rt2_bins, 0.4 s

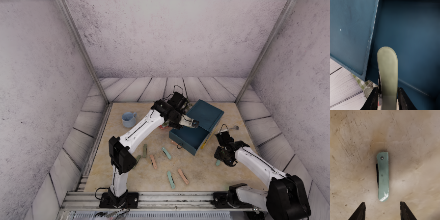R 213 -288 72, 22 -13 -97, -52 -85 0, 46. L 337 -42 265, 29 -45 -84, -81 35 -47, 23. Camera -129 57 903, 66 0 -75, 0 -100 0

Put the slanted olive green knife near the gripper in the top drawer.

0 128 128 128 128 128 128 132 122 105 76 146 145 119 255
